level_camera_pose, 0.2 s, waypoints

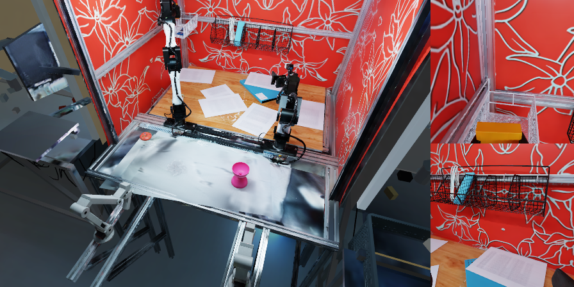R 384 737 1370, -13 -18 97, 99 1 13, 95. L -249 497 1755, 14 -4 99, 99 0 -14, 29. Camera 1031, 0 69 72, 100 0 0
R596684592487482597599501513095 L438624689514496599599500486029

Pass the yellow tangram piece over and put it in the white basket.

R596684592487481597599501513096 L437632698512508599599499488000
